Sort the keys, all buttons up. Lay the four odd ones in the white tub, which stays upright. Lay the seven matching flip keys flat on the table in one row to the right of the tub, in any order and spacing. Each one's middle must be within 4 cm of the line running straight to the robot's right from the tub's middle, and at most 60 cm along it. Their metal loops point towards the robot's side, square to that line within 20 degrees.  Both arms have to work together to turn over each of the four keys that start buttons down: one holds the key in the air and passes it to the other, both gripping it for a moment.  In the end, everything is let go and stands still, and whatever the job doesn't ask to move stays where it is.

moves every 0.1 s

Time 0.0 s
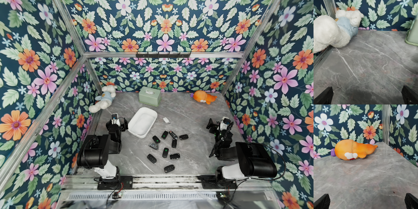C550 R609690368523515596596515475093 L432697375481526595598507518093

R494501495497497498460 L500492500
R488502491494495497460 L500484500
R473522474480487492478 L514489494489508508460
R460545460466480487500 L529496489478517516460
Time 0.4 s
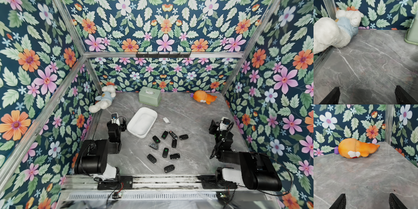C550 R607688366520516597597513478054 L432696374481528594598508518075

R448553447459471482500 L548502486471528525472
R442555440456466479500 L561511483468536530493
R440548438459461478500 L565518480467540533500
R439537439463458477500 L565519478469543534500
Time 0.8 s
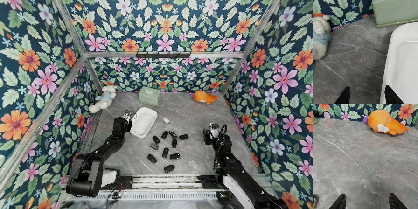C550 R590694352496539592599493508054 L449691372500546589593532484048

R441527442469456477500 L564514477473545533500
R443521443473455478500 L563509477476546532500
R446518445477454479500 L562509477477548531500
R448513448481453480500 L561511476478549530500
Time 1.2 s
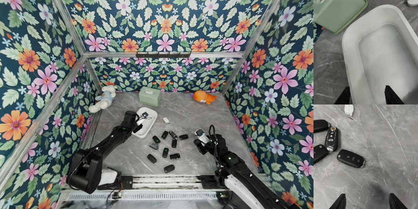C550 R568699335465566566578481560054 L473692369520570568556549433048

R450512450483452481500 L560510475479550528500
R450510451485452482500 L560508474480552527500
R450507452487452483500 L560507472480553525500
R450505452488451484500 L559506471480554524500
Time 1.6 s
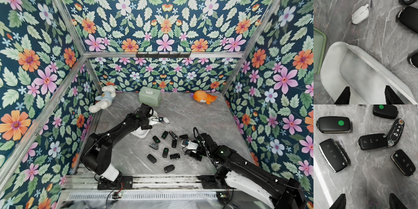C550 R551703320455583533535483592054 L495693366528586542502543410048

R451504453488452484500 L557506467479554522500
R451504453488453485500 L555506465478555522500
R456503457489458487500 L555505465477554520500
R463502461490464489500 L555504466476553518500
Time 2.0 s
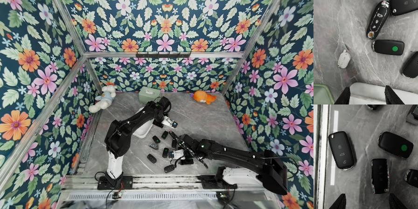C550 R535706307463593502487493599054 L518693363524596514448525418048

R473500471492474492500 L546518471478544515500
R479500477494481494500 L536532474479534514500
R490499484495488496500 L514537477482520512500
R497498489496493498500 L501533482486510509500
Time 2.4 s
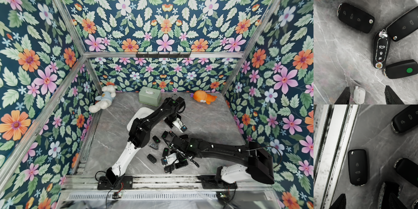C550 R528707302468594492469498595054 L534703362516599496423509437048

R501497492497496498500 L492518482489504506500
R501497493497497499500 L494504486493502502500
R501497493497497499500 L496502488494502501500
R501497494497497499500 L496502488494502501500
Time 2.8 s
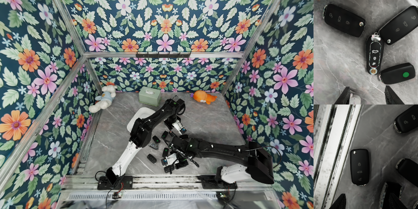C550 R528707302469595491468498595054 L533705361513599492421505439048

R500497495497498499500 L497501489494501501500
R500498496 L497500489494501501500
R500500497 L496500490495501501500
R501501498 L497500493497501501500
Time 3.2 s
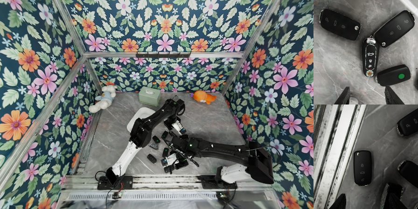C550 R528706301469594488466500594054 L532705359512599489421503439048

L499501496
L499501498
hold
hold
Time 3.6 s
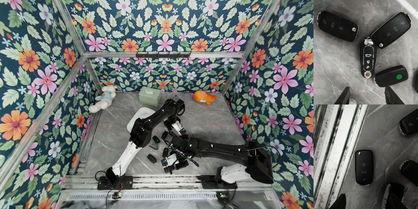C550 R528706300470595488466501594054 L532705358512599488420502439048

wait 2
R497508498 L501506499500500501500
R494516495 L502510497499501501500
R484529494502500502500 L507523495499503501500
R478540495502501504500 L513534494500505501500
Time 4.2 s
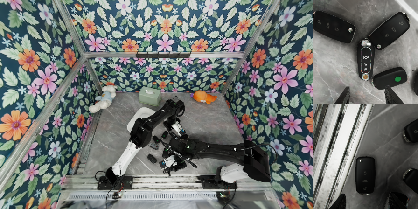C550 R525711298469594487463501593054 L532708357511598486420500440048

R487540496501502501500 L513539494500505500500
R495533498501503500500 L511539495501503500500
R498517501502503501500 L507530498501502500500
R500509502502503501500 L507521501501501499500
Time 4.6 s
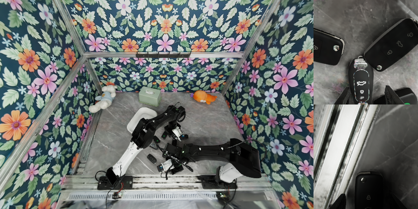C550 R522719297469594486463502593054 L533718354508598484418497443048

R502506503502503500500 L507512503
R504507502502503499500 L505509501
R506507502501503498500 L504508500
R506507501501503498500 L503507499
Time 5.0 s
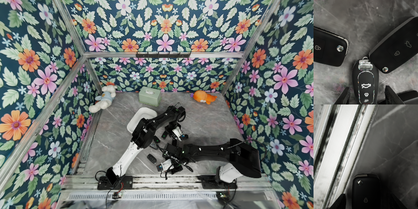C550 R522719297468594487464500593054 L534719355509598485418499443048

R506506501501503498500 L503507499
R504504501 L503507499
R501502501 L502506499
L501504499
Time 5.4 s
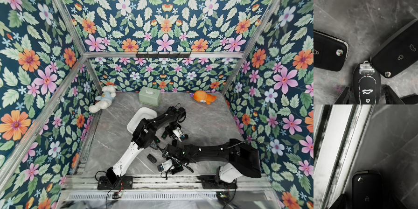C550 R523721297469595489466500594054 L534721354509598484418498443048

hold
hold
hold
hold
R501500499500499500462 L500500500500500500464
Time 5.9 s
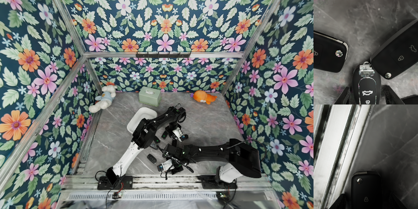C550 R523721297469595489466500594054 L534721354509598484418498443048

R501500499500499500462 L500500501500500500464
R501500499500499500480 L499499500500500500481
R501499499500499500484 L499499500500500501484
R501492499500499500484 L499491500501500500484
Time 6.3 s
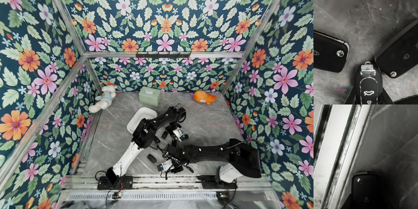C550 R523721297469595489466500594033 L535721354509598485418499443029

R501485499500499500484 L499483500501500499484
R507467502499503498490 L497461499501497499490
R510449505499506497490 L495438498502495499490
R517450529500521499490 L486426511504479498490
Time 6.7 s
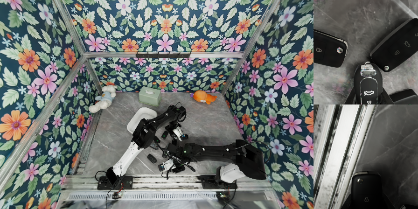C550 R525713297471595489468501595033 L534716354508598484419497442029

R528462549501535500490 L476422523507463497490
R545483563500547498490 L461438531506450499490
R551493563500550497490 L451454540505441500490
R552497561500550498490 L445473541503438502490
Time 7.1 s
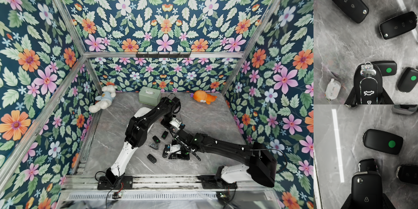C550 R535707314469595502506500600033 L526701360514599491444500417029

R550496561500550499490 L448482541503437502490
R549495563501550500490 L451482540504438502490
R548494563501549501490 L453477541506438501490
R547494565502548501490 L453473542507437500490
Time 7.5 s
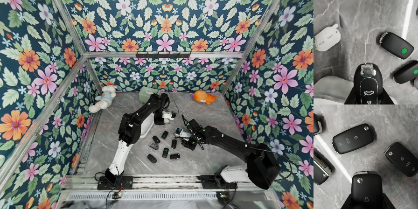C550 R552708332476596515555501583033 L509703371511599495500495400029

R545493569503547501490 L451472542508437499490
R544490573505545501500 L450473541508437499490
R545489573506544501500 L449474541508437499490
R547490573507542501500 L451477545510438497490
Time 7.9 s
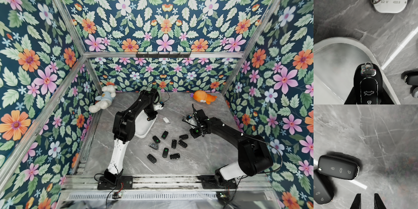C550 R568708354488596524590500544016 L492701382509600502563496422029

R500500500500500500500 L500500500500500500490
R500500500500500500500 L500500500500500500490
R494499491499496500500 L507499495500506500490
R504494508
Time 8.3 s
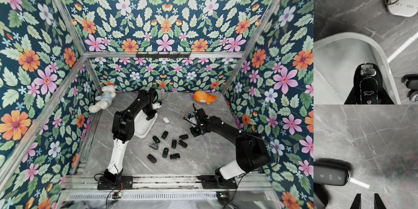C550 R569710354489597522591501541016 L492701383509600502566496425030

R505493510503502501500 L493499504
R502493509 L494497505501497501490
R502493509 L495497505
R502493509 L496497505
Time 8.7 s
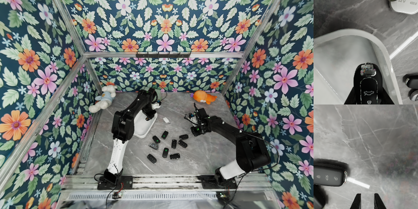C550 R570710355490597523592500539016 L491702382509600501567495426030

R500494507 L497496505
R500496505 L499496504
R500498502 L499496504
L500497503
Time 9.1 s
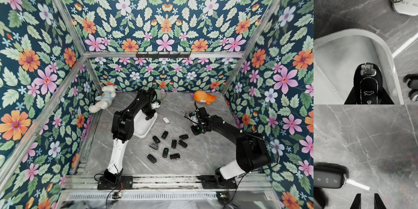C550 R571708357489596525592500539016 L490701383509600502568496427029

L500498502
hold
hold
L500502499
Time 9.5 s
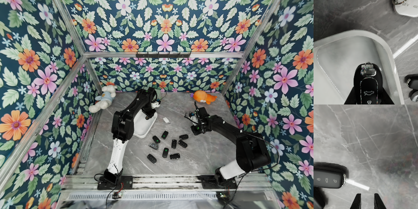C550 R571708357489596525592500539016 L490701384508600503568497427029

hold
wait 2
R495500494498497498535 L499495500
R490499489496493497535 L498489500500499500490
R481500469489482492519 L489487511503487499490
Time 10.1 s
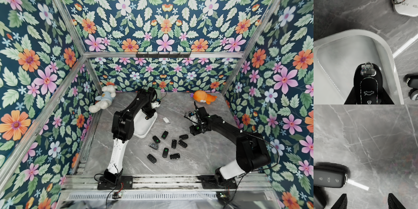C550 R570708357489596525591500541051 L490700384508600503568496427029

R473502450483471487500 L481488520506475499490
R468503442481465484500 L468495532509463498490
R469505441481464483500 L461498541513457497490
R479505456485473486500 L468519536512465497490
